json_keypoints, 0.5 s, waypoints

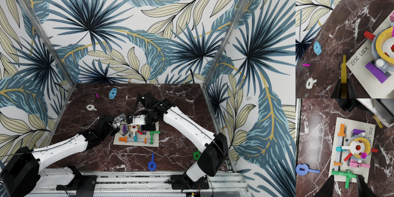R 239 -46 199, 8 41 -91, 99 9 13, 38. L 312 116 128, 77 -22 -60, -59 -62 -52, 8. Camera -113 -65 890, 62 -1 -79, -1 -100 1
{"right": {"points": [228.9, -95.8, 307.5, 210.1, -49.0, 194.8, 267.1, -43.7, 202.4]}, "left": {"points": [219.4, 142.4, 199.4, 303.6, 107.3, 120.3, 319.8, 124.4, 134.7]}}

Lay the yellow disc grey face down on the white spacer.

{"right": {"points": [229.4, -94.9, 306.9, 210.7, -48.0, 194.4, 267.1, -43.3, 201.5]}, "left": {"points": [232.4, 133.1, 190.9, 310.7, 65.9, 128.9, 323.0, 81.6, 130.6]}}
